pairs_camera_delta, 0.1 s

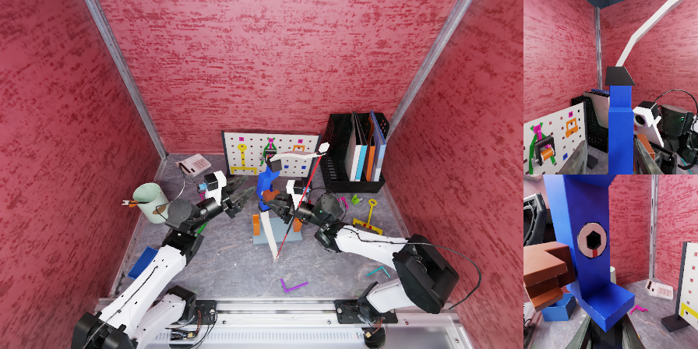R 20 75 704, -94 -33 7, 29 -69 66, 24. L -40 28 615, 84 -53 11, 50 68 -54, 44. Camera 879, 2 -63 -77

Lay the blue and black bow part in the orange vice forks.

R: position x=+0 y=+0 z=+0 grip=-24 | L: position x=-24 y=-15 z=+19 rotation rx=-3.6 ry=-8.5 rz=+0.4 grip=-1
